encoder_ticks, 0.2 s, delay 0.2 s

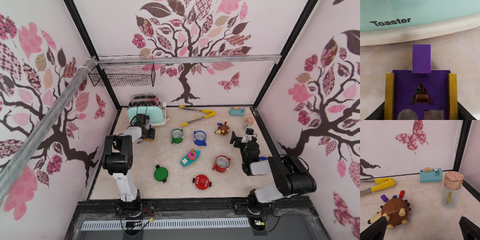R joints 4 87 14 64 11 4, 369 -314 130, 98 -13 -15, -14 -99 -5, 95. L joints -2 108 67 -20 3 4, 442 286 45, 49 -5 -87, -11 -99 0, 66. Camera -139 68 879, 65 0 -76, -2 -100 -1
2091,3037,2211,2774,2172,2097,95,2027,3281,2811,1820,2081,2095,66

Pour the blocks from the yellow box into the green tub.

2099,2976,2279,2622,2030,2282,95,2025,3230,2827,1779,2085,2090,25
